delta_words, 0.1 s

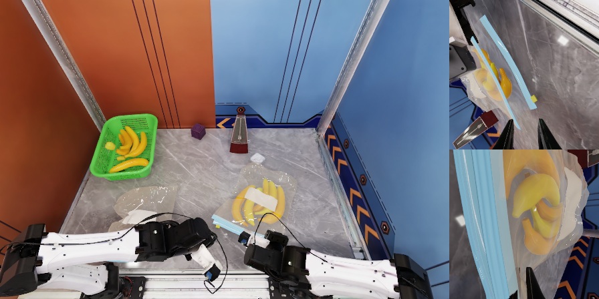R 155 807 291, 2 63 78, 30 -75 59, 7. L -48 750 254, 52 78 35, -69 62 -37, 26. Camera 880, 0 76 65, 100 0 0

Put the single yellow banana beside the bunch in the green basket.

R left 6 up 19 tipnear 11 ccw 2 tipleft 4 close 7 L right 0 tipaway 0 close 1
